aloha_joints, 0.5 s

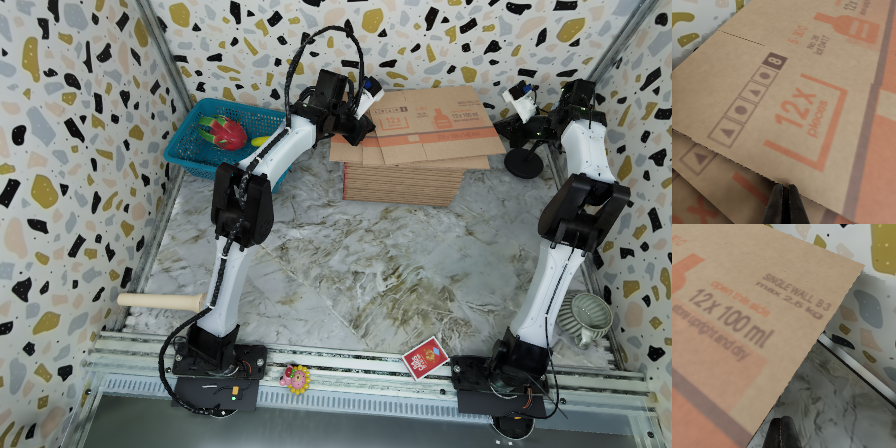R joints -15 141 133 -49 -48 -47, 590 -346 171, 57 60 -55, 73 -69 0, 0. L joints -24 135 125 -31 25 16, 547 -9 194, 47 -67 -57, -80 -60 5, 0. Camera -146 49 859, 52 2 -86, 5 -100 1
[-0.420, 2.351, 2.189, -0.539, 0.443, 0.280, 0.00, -0.259, 2.454, 2.320, -0.848, -0.835, -0.823, 0.00]

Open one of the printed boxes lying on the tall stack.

[-0.490, 2.267, 1.996, -0.375, 0.134, 0.096, 0.00, -0.223, 2.466, 2.350, -0.901, -0.839, -0.838, 0.00]
